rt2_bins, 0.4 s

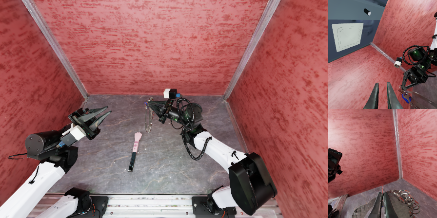R 337 -8 358, 35 91 20, 93 -33 -15, 2. L 217 124 456, 31 -85 42, -42 -52 -75, 12. Camera -53 -61 798, 64 -1 -77, 0 -100 1

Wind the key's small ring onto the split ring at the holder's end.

0 155 126 104 104 125 114 255 130 128 127 128 129 128 223
